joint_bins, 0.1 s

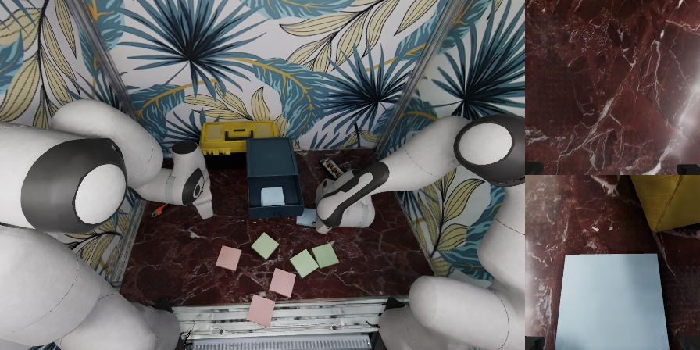R joints 108 -33 -142 -148 8 184 -29, 405 -162 34, 5 34 -94, 99 -17 0, 78. L joints 25 6 19 -152 -5 158 102, 409 271 125, 0 0 -100, -92 -38 0, 78. Camera -67 64 872, 63 -2 -78, -1 -100 1

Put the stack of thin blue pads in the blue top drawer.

128 128 128 128 128 128 128 254 128 128 128 128 128 128 128 255
